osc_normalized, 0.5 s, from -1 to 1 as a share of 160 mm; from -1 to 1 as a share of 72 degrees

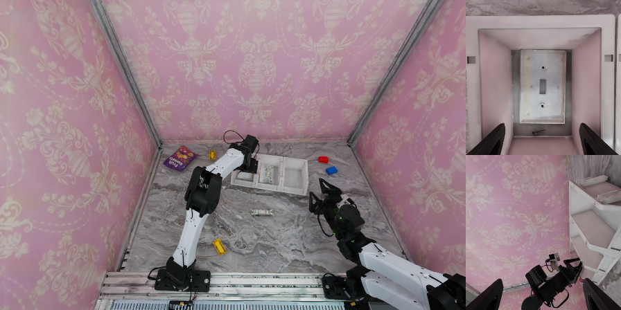R 308 -201 197, 97 21 -10, -14 22 -96, 80. L 489 82 74, 39 -6 -92, -15 -99 0, 74. Camera -134 88 897, 65 5 -76, 5 -100 -3

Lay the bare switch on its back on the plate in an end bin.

[0.000, 0.000, -0.002, 0.000, 0.000, 0.000, -0.72, -0.106, 0.019, 0.215, -0.003, 0.003, -0.002, 0.05]
